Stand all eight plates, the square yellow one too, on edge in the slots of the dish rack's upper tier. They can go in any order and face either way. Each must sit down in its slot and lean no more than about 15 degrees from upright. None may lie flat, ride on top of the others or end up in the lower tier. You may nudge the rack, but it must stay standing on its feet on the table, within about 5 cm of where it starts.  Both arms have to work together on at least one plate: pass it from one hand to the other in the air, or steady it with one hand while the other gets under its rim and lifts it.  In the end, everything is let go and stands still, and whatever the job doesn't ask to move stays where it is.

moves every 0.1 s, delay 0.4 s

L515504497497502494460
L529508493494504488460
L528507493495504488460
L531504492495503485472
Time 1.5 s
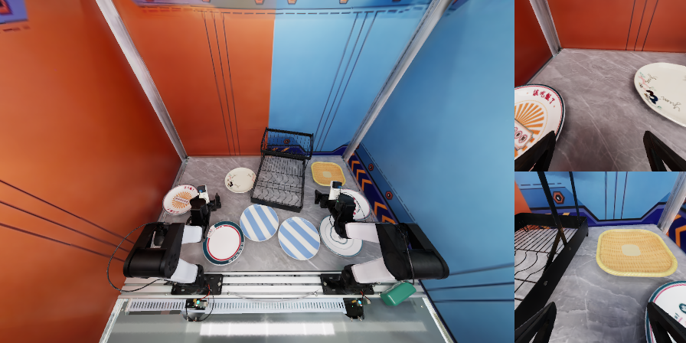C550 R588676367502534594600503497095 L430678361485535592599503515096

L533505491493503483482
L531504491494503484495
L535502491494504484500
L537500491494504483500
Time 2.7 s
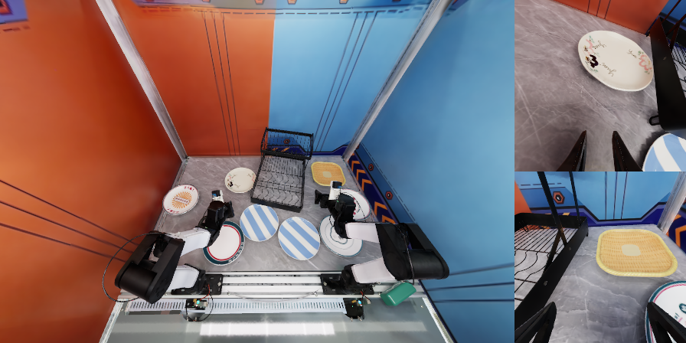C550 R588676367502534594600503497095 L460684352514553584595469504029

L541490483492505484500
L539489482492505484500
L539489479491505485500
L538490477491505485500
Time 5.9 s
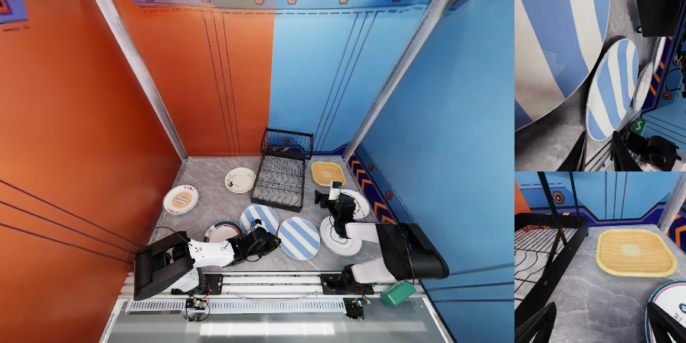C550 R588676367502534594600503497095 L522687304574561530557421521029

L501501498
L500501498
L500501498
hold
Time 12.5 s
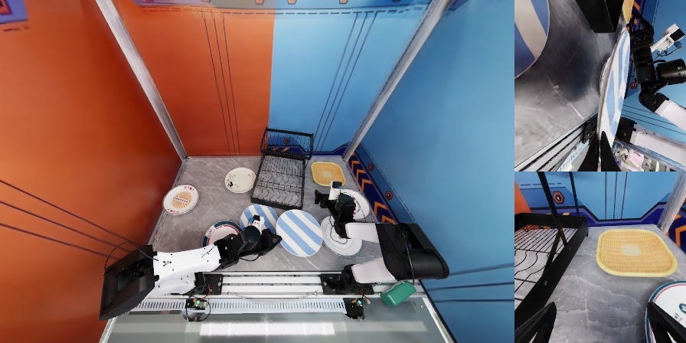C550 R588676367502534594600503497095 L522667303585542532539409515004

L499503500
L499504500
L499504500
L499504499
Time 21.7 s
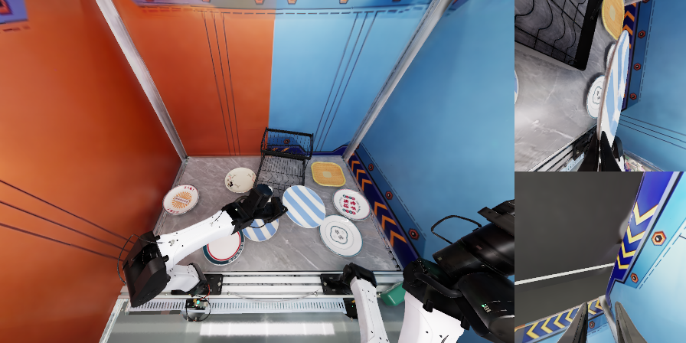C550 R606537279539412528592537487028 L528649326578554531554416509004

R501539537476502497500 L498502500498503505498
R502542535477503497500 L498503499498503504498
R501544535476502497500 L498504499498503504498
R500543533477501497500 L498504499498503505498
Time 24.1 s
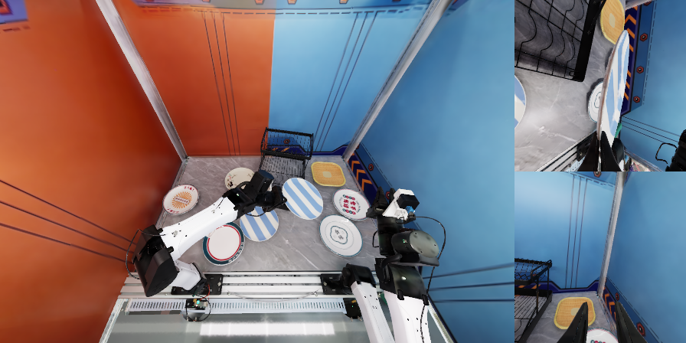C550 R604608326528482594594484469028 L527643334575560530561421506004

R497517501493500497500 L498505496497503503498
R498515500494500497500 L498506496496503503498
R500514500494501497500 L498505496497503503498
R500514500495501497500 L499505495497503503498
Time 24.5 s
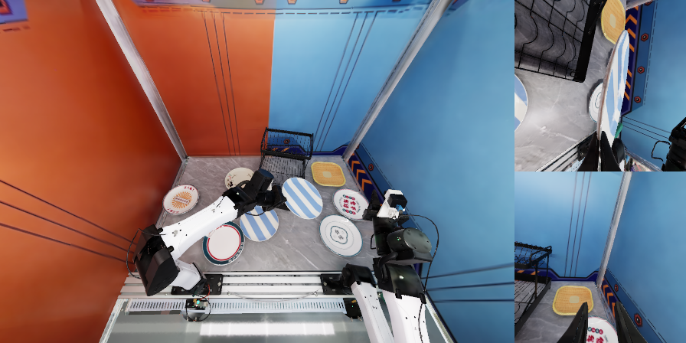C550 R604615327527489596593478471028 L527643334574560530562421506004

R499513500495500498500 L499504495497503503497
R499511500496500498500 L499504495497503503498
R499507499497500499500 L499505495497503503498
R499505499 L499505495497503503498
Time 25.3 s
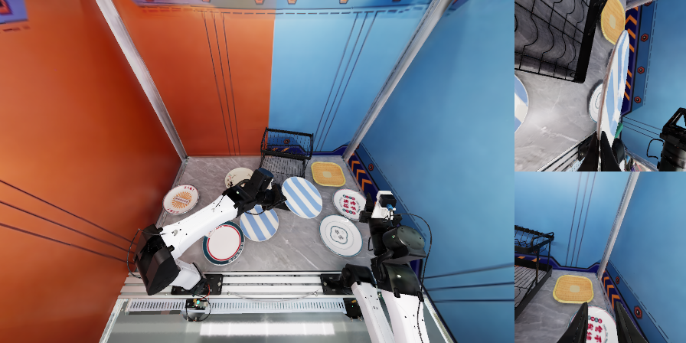C550 R603621328526496596592472474028 L526642335574561529562422505004

R500501499
hold
hold
R498515501494499497500 L500498502
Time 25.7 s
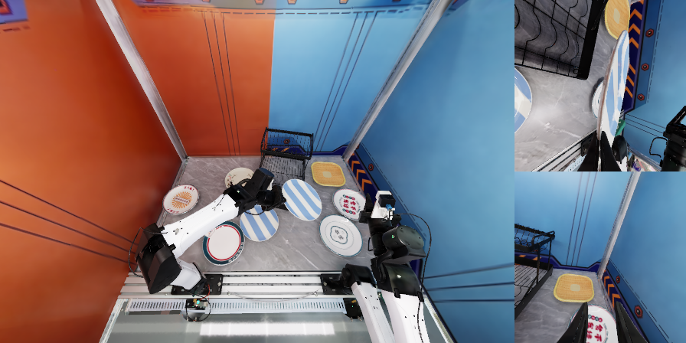C550 R603621328526497597592472474028 L526644334573563526564424506004

R495530503488498494500 L500497503
R494534504487498493500 L500496504500500501498
R493540503484497491500 L499496504
R493541501483497490500 L499497504500501502498
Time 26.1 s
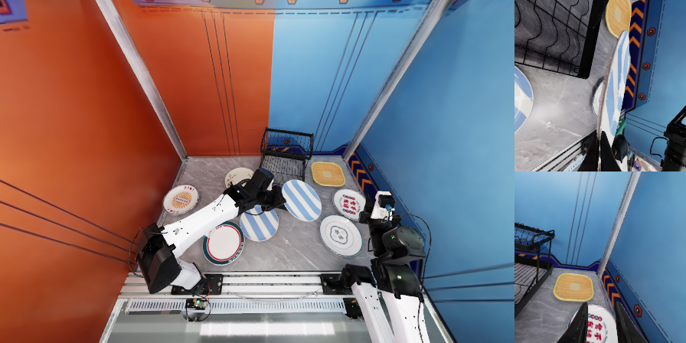C550 R603622328526497596592471474028 L526644333573564526564424506004

R495533500486498491500 L498500503
R493535499485497490500 L498500503
R492538498484496489500 L498500503
R494531498487497491500 L499500502
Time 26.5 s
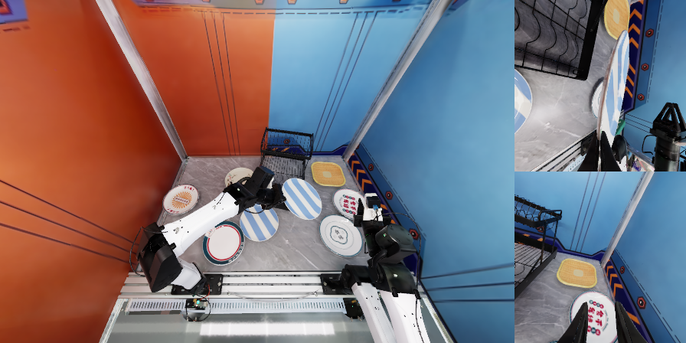C550 R601632329523509597591462482028 L526642335573563526565424505004

R493533496486496489500 L499499503500501502498
R492534495485495487500 L499498503
R488537494483493484500 L498498504500501502497
R487538492483492483500 L498498504500501502498
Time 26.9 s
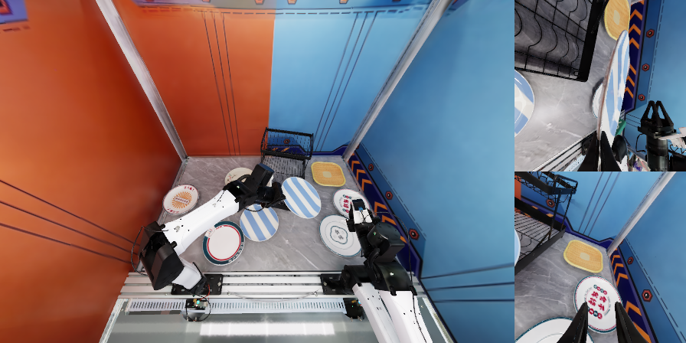C550 R597644329520522596587451493028 L526641336572564526565425505004

R486534492484492481500 L498499504500502502498
R486530491486491480500 L498499504500502503498
R485523492489491480500 L498499503500502503498
R485516492492491480500 L498499503500502503498
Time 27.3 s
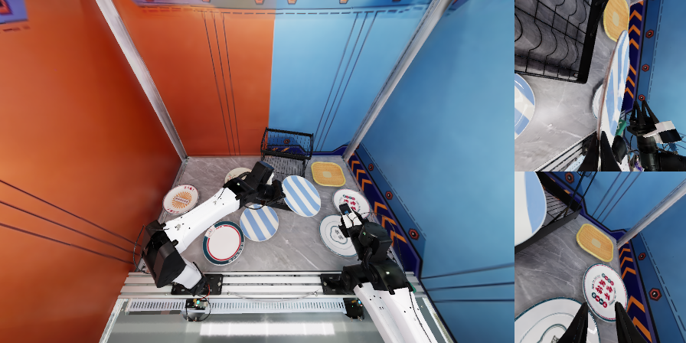C550 R593654327516534593579440508028 L526640337572565526566425504004

R484508493496492481500 L498499502
R484503494499492483500 L498500502
R484496495502493485500 L497500503499501502498
R484491496505493487500 L497500503499502503498
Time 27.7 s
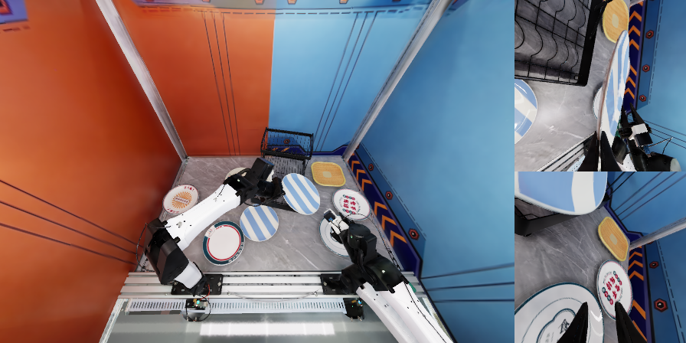C550 R586663325510543590564428528028 L525639339571566525568426502004

R481486496507493489500 L498500503500502503498
R479481496509493491500 L498500503500502502498
R476475495511493495500 L498501502
R474469495513493498500 L498501502499502502498
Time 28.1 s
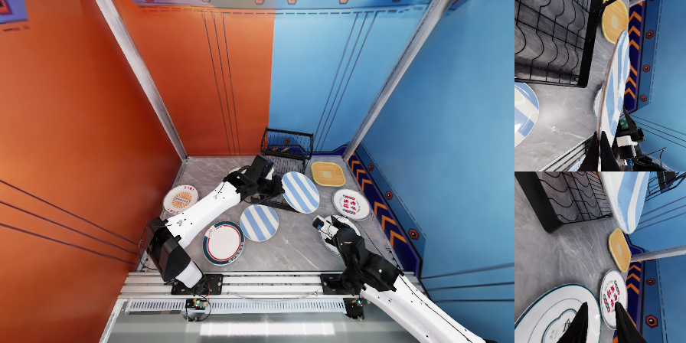C550 R577664322503543590546419537028 L525637341570567525569427501004

R472462493515494503500 L498500502499502502498
R472459493515494506500 L499500502499502502498
R480464496512498507500
R485466497510499508500 L499502500
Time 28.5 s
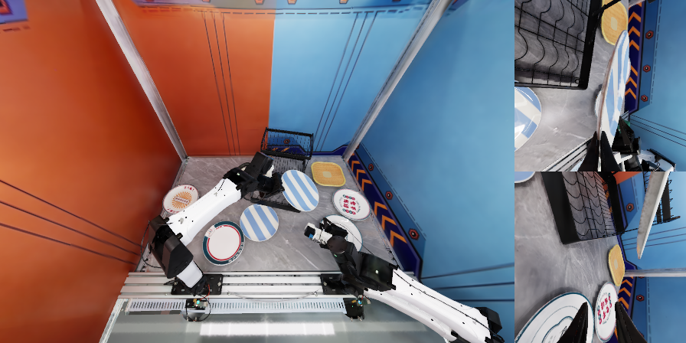C550 R568662319494538592531413538028 L524636343570567525570428499004

R486469497509500508500 L499503499499501502498
R485470496508498509500 L499503499
R486473496507499509500 L499502500
R490475498506499508500 L498502500
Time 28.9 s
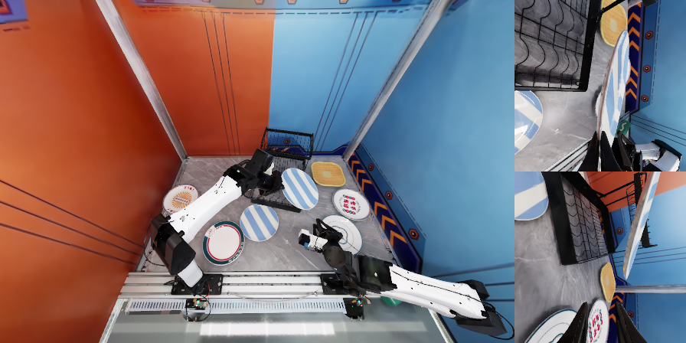C550 R559655316483528595527409531028 L524635344569568525570429498004

R491477498505500507500 L499502500
R493478501504500507500 L499503500499501502498
R492479502504500507500 L499503501
R492479503504499507500 L499502501
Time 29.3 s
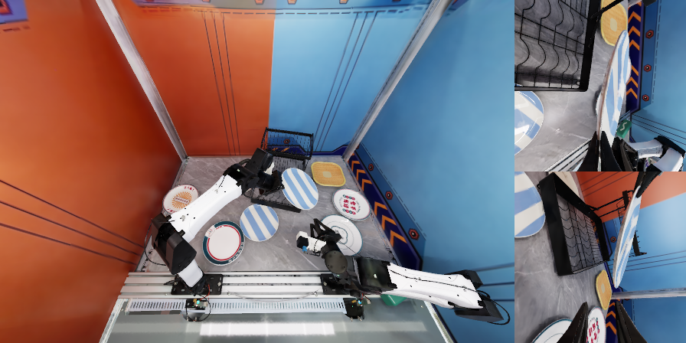C550 R554651314478521595530408527028 L524634344569568525571429497004

R491480504504499507500 L498502501
R493484503503499506500 L498503500
R494488502502499505500 L499503499
R496492502501500503500 L499504498
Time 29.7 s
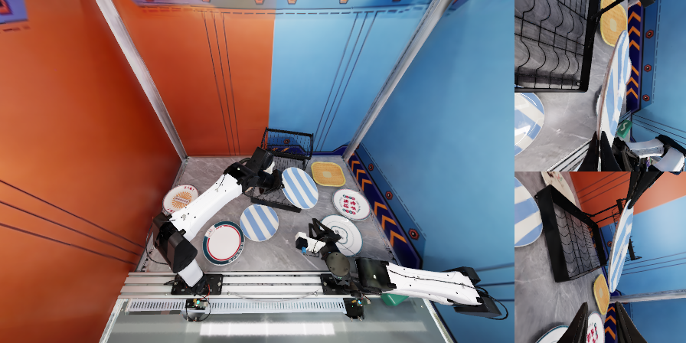C550 R552648314476517595532408525028 L524634345569568525571430496004

R497494502 L499504498
R498495502 L500504498
R499495502 L500503498
R499495502500500503500 L500503499
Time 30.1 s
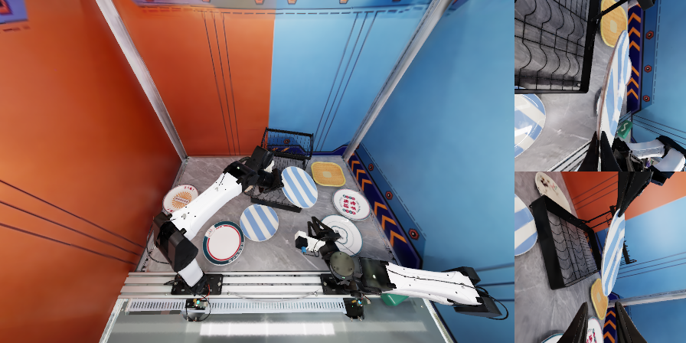C550 R550645314474514596534409522028 L524634346568569525571430496004

R499495501
R498496500
R499497500
R499497500
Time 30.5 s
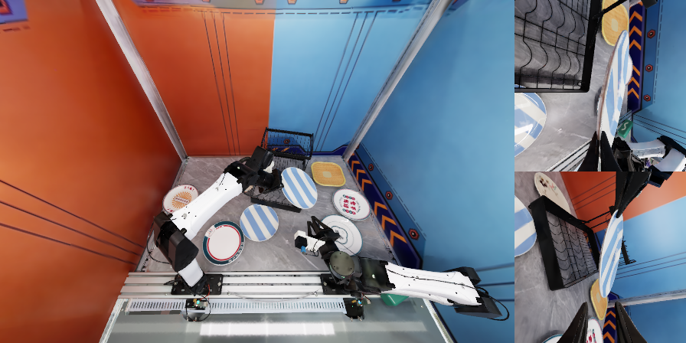C550 R550644314474513596535409522028 L524634345568569524572431496004

R500497500
R500497500
hold
hold
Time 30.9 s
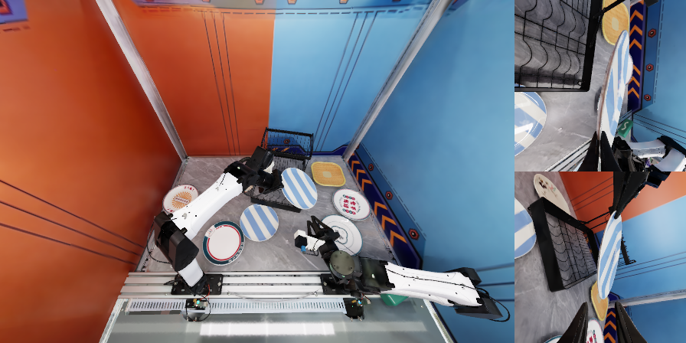C550 R550644315474513596536409522028 L524635345568569523572431497004

hold
hold
R500502502
R500502504
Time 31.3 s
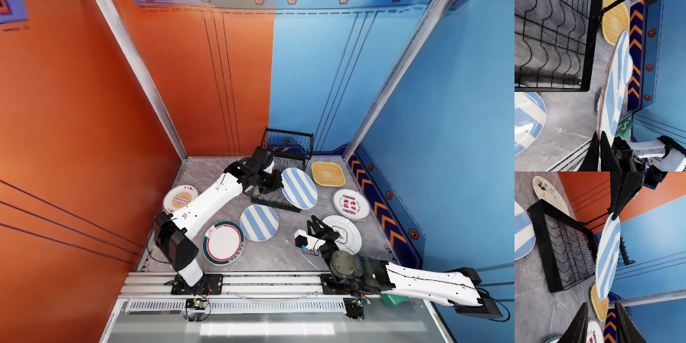C550 R549643315474513596536410522028 L524635345568569523572431497004

R499503506
R498505506501500500500
R496507506
R496509506
R497512506
R497513506501499497500
R497513506
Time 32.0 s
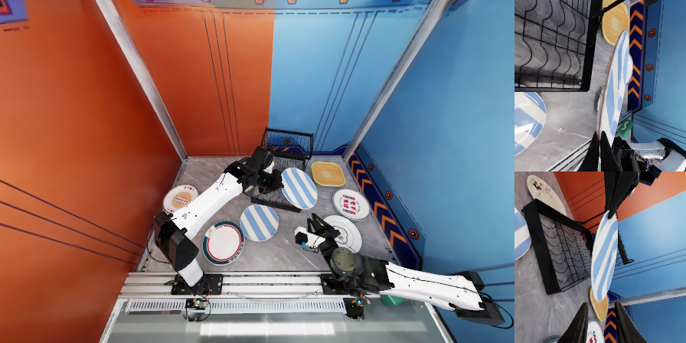C550 R550642317475512596539410521028 L524635345568569523572431497004

R497513506
R497512506501499498500
R497511505
R497512505
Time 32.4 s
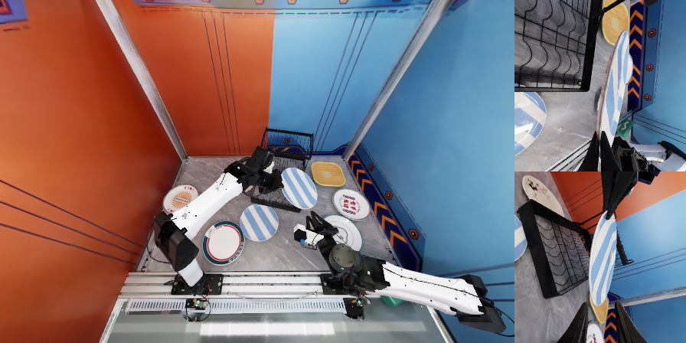C550 R549642319475511596540410520028 L524635345568569523572431497004

R498511506
R498512506501499499500
R498513506
R497513505
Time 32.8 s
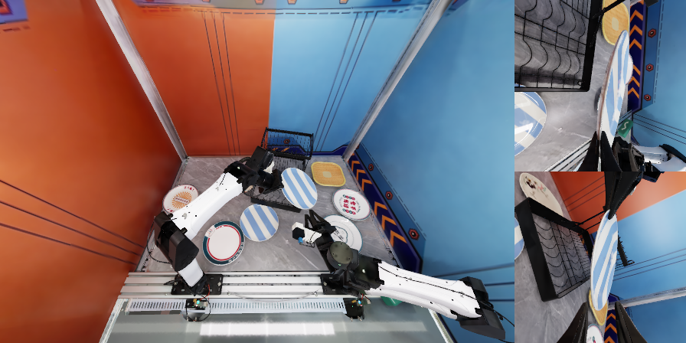C550 R548643321476510597539410519028 L524635345568569523572431497004

R498511505
R497510507
R497511509
R497511510
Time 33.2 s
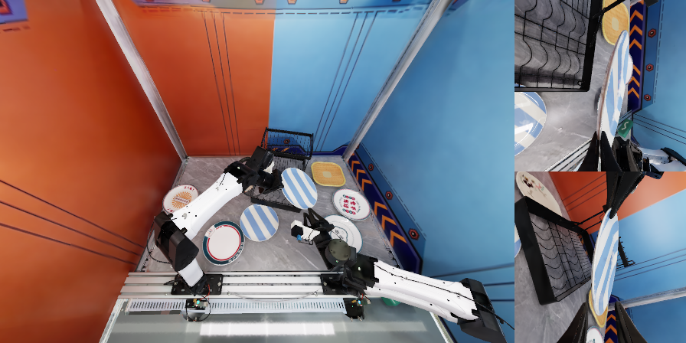C550 R548645323476509597540410518028 L524635345568569523572431497004

R497510509
R497509506
R496508506
R496507506
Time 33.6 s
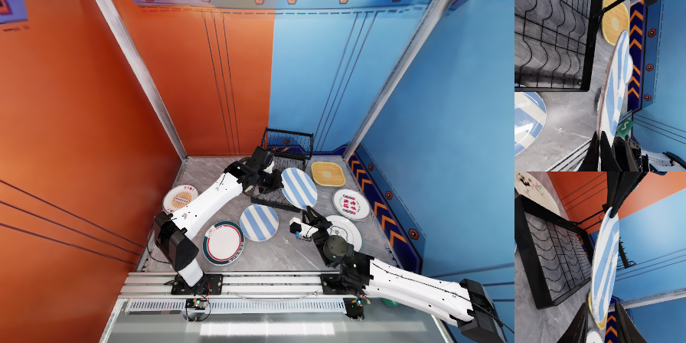C550 R547645326477509597540410518028 L524635345568569523572431497004

R497508507
R498506504
R499504501
R499504499
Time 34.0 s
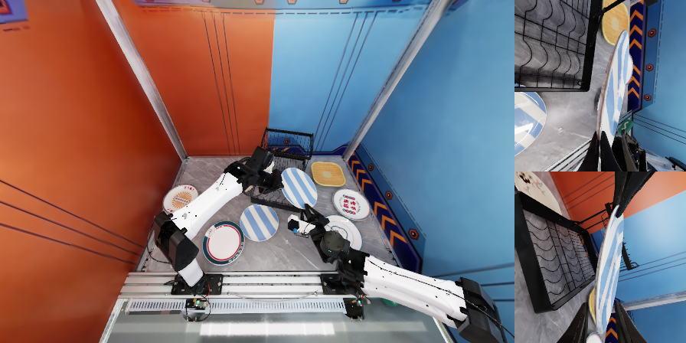C550 R546647330477510597539410518028 L524635345568569523572431497004

R500504498
R501505499
R501505499
R501506499
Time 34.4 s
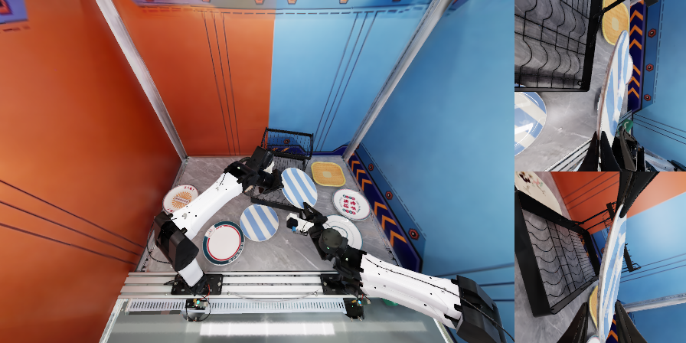C550 R546647331476510597539410519028 L524635345568569523572431497004

R501506499
R501505499
R501502499
hold
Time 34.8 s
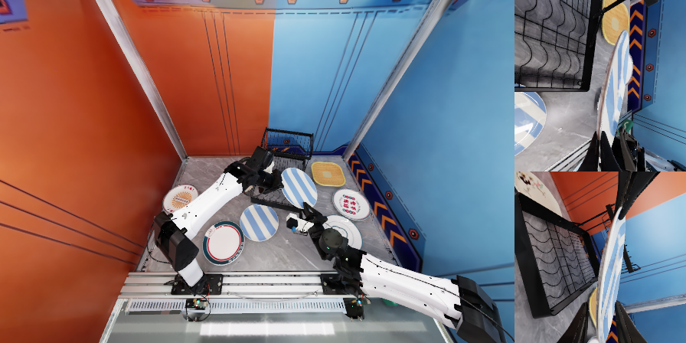C550 R545647331475509596539410519028 L524635345568569523572431497004

R500500500501501500471
R500500500500501500471
R500501500500501500489
hold
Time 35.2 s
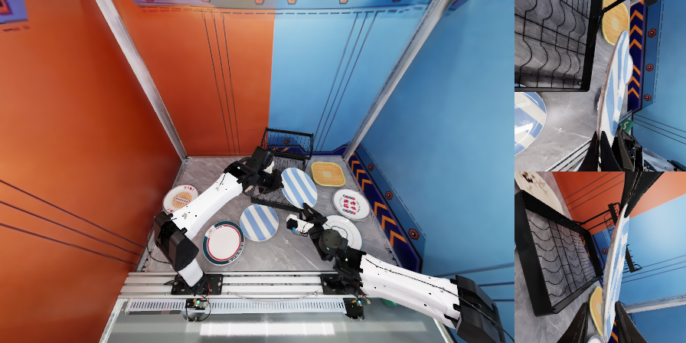C550 R546648331475510596538409519028 L524635345568569523572431497004

hold
hold
hold
hold
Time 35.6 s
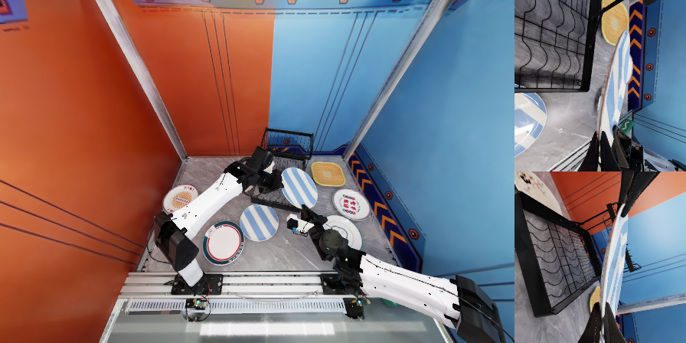C550 R546648331475509596539410518004 L524634345568569523572431496004

hold
hold
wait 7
L500500499500500500526
L500500499500500500525
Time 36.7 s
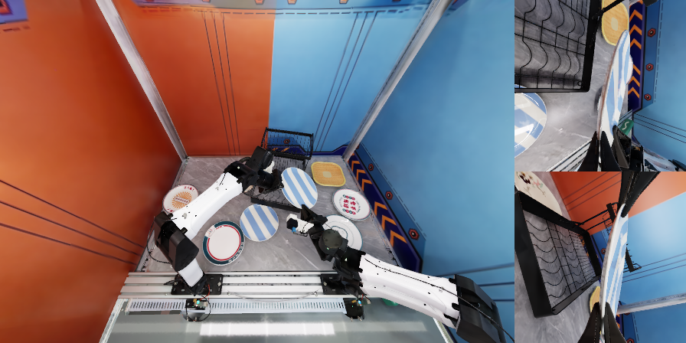C550 R546648331476509597539410518004 L524635345568569523572431496004

L499501499501501501517
R497490500503498504496 L497503498501502503500
R495481500505498508496 L496506496500502504500
R494477501505498510496 L495506496500502504500
R495478501505498511496 L494510495498501505500
R495478501505498510496 L493514495497501507500
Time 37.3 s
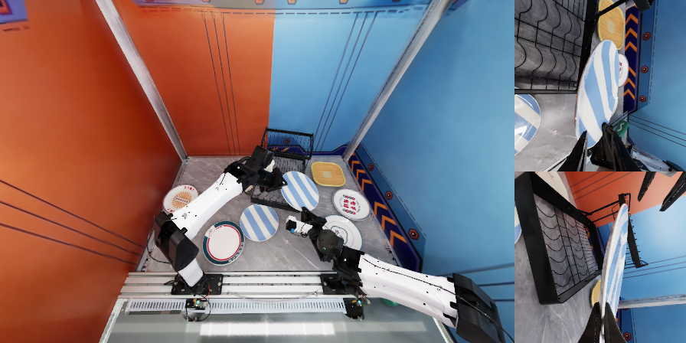C550 R548654331479516597531407522004 L525633346570567524569428497027

R496480501505499509496 L487512494496500507500
R498485502503500507496 L482508493496499507500
R498489502502500505496 L474494492497499506500
R499492501501500504496 L467480491498499504500
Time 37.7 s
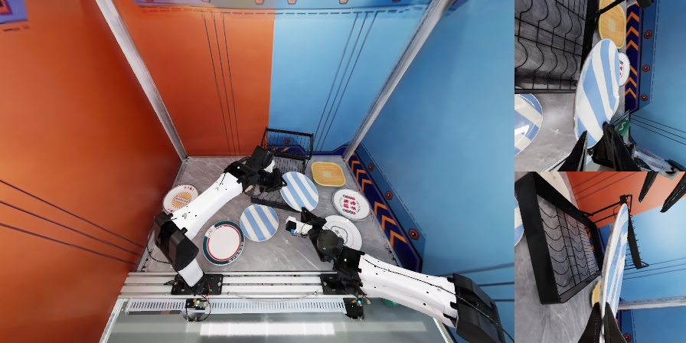C550 R547653331478515596531407521004 L524634346569568523570429497027

R499494501 L462464489500499501500
R500497501 L461455486
L472468486
L484486488
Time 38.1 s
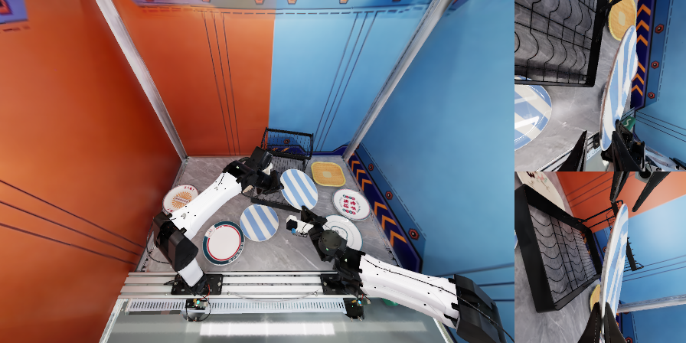C550 R546650331476511596536409519004 L520636344566573520574433499027

R500503500 L493503491497502502500
R500502500 L497509495496501502500
R501502500 L498507497497501502500
R501502500 L498507498497500502500
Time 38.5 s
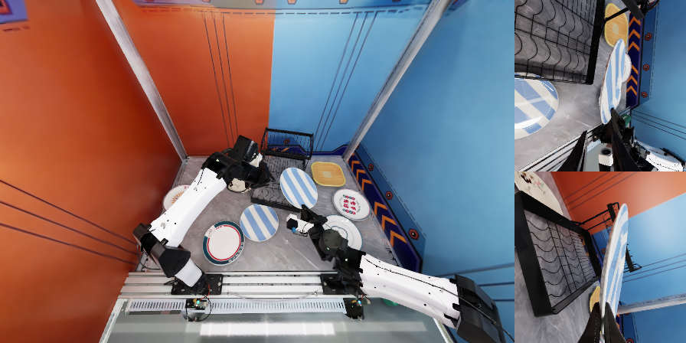C550 R546648331475509596538410519004 L510622342567570524573431498027

R500502500 L498506498
R500502500 L499505500
R500502500 L500504501
R500502500 L500504501
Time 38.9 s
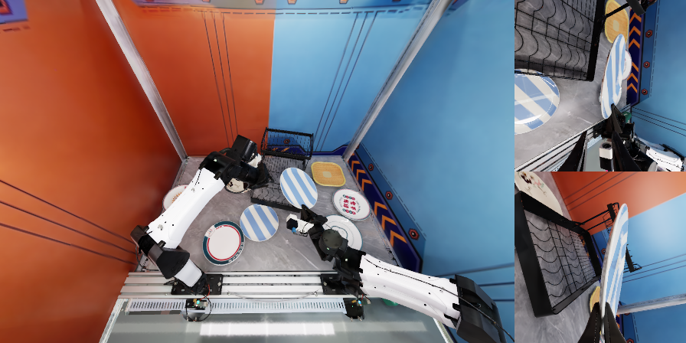C550 R546648331475509596539410519004 L510622340567571523573432498027

L500503501
L500503501
L500502502
L500502502
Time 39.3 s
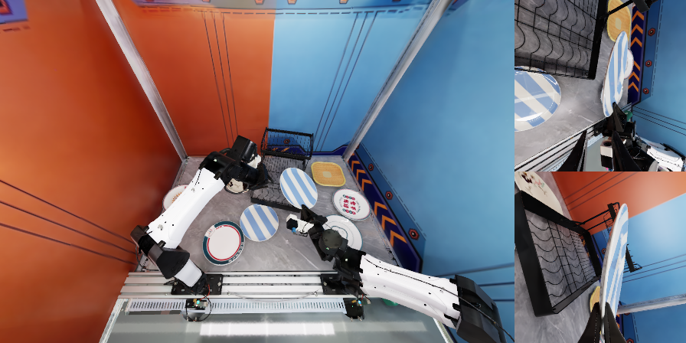C550 R546649331475510596538409519004 L509622340566572522574433499027

L500502501
L501502501
L501502501
hold
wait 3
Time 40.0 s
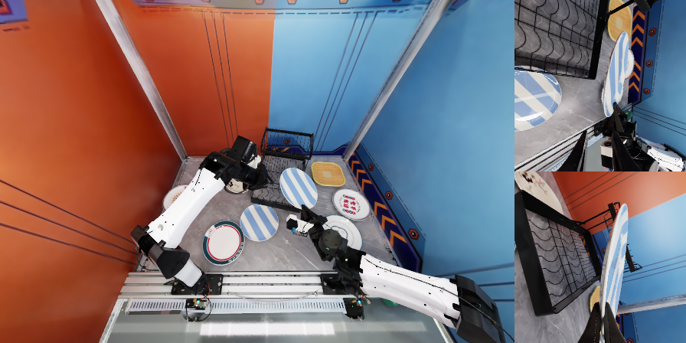C550 R546649331475510596538409519004 L509623340566572521574433499027

hold
R500492503500501505496 L494508504506504503500
R500484505499502510496 L487516508511508507500
R499477508498502515496 L481521511515511510500
R499474509498502518496 L479515513520513511500
R498476508497501518496 L480510513523515511500
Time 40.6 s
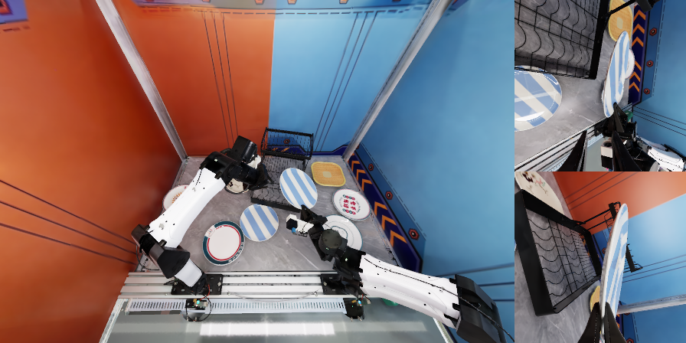C550 R546649331475510596538409519004 L509623340566572521574433499027

R497479507496500517496 L480507512524516511500
R496480508496499517496 L479504513524516511500
R496480509496499517496 L478503513524517511500
R496480509496499517496 L478504514524517511500
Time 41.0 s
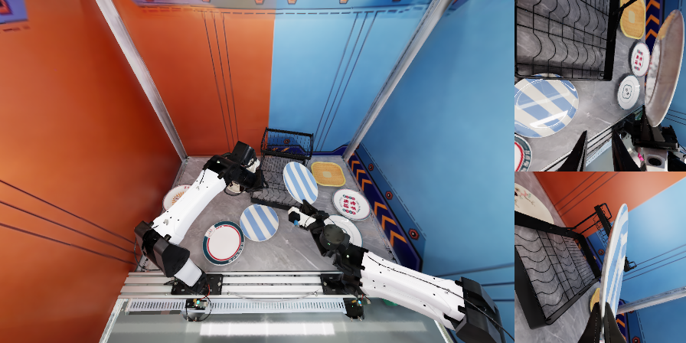C550 R546641333478507597551416518004 L504634343560578520580442487027

R495478509497499518496 L478506513524517512500
R495477510497499518496 L479507514524517512500
R495476511498499518496 L479506515524518512500
R495474513498499518496 L478507517524517513500
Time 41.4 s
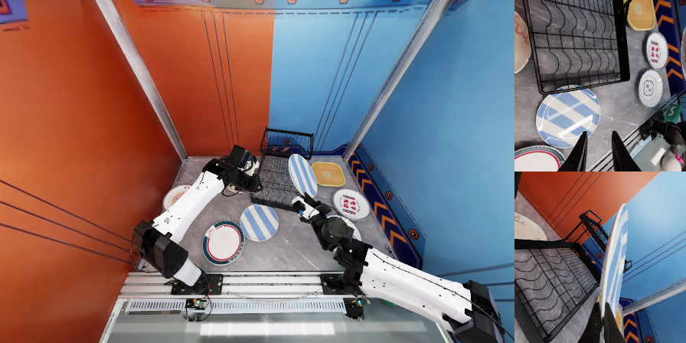C550 R545632337479505598566427518004 L498640346554581523582455466027

R494473514498499518496 L477508518524517513500
R494472516498499518496 L476510518524517513500
R494472517498498518496 L476510519524517513500
R494473520498498518496 L476509521525517513500
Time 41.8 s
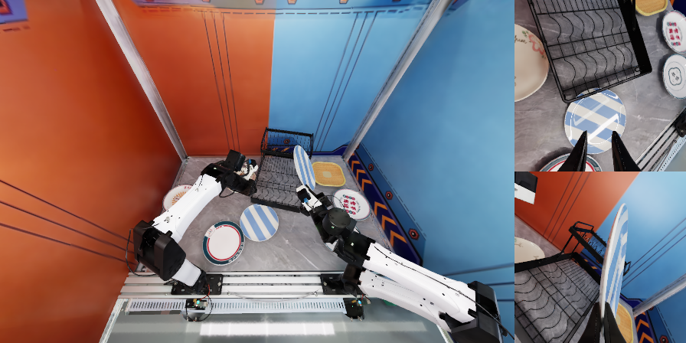C550 R545624340480503598579441517004 L492648349549583527579471446027

R494473521497498518496 L477507521525517513500
R493477521497498518496 L479504521526517513500
R494480520497498518496 L480501521525517513500
R494484518497498518496 L482498521525518513500
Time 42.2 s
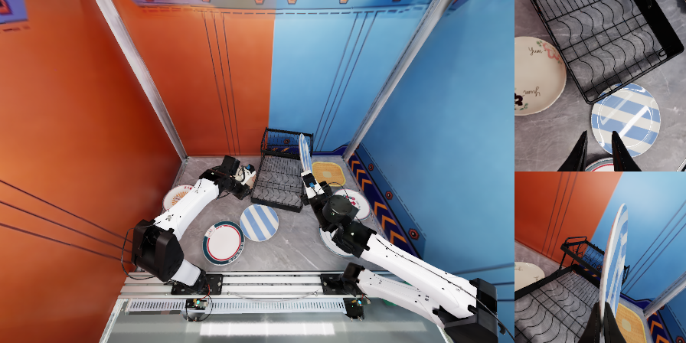C550 R544614346483500598589457516004 L484657353543584533572490431027

R495487518496498518496 L482497521524518513500
R496488516497498518496 L483496519524519514500
R496488514497498518496 L483495517523519514500
R496489515497498518496 L484494516522519514500
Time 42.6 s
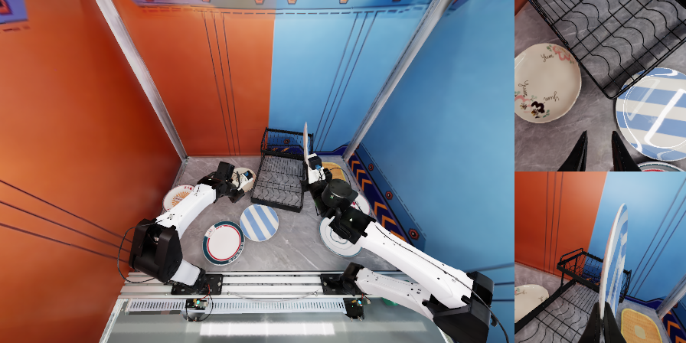C550 R543605354485499599596474514004 L477665356538584539559511420027

R496489516497499518496 L485493516522519514500
R497490522497499518496 L486493515521519515500
R497491526497498516496 L486494514521519515500
R497493533497498514496 L486495514520519515500
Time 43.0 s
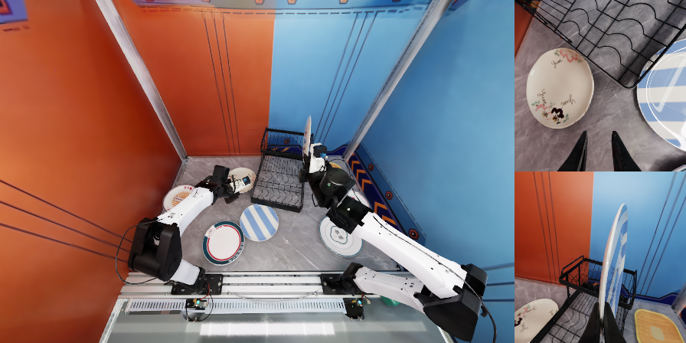C550 R543601360487500599599492513004 L471669360535582546542530414027

R496493537497497512496 L486497514520518516500
R495499540497497508496 L487498515519518516500
R495503541497496504496 L488500515518518516500
R494504527498496501496 L491498513514514512500
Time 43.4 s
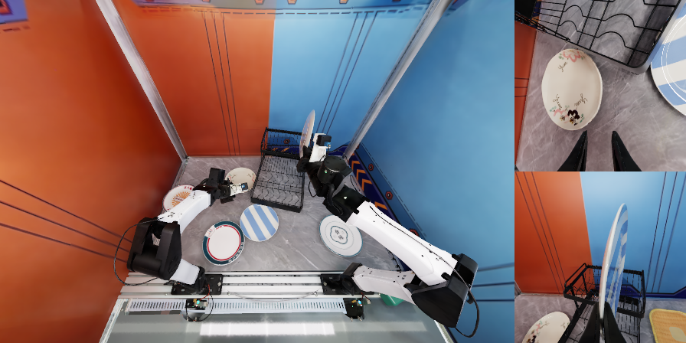C550 R543597368489500599599510511004 L466672363533579551520547414027

R494506524498496499496 L492503512512513512500
R494505522499496499496 L494506510511512511500
R495502524500496499496 L494509509510511511500
R497500517500497499496 L496505507508508507500
